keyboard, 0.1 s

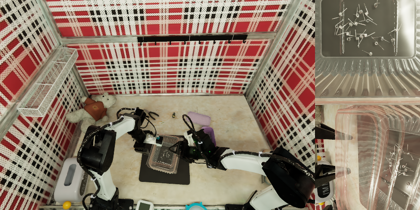R 65 796 385, -76 57 30, 58 81 -6, 70. L -66 835 430, 40 91 -12, -27 -1 -96, 70. Camera 899, -2 75 66, 100 3 0

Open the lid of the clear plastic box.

R> s1 i2 l1 x1 L> x1
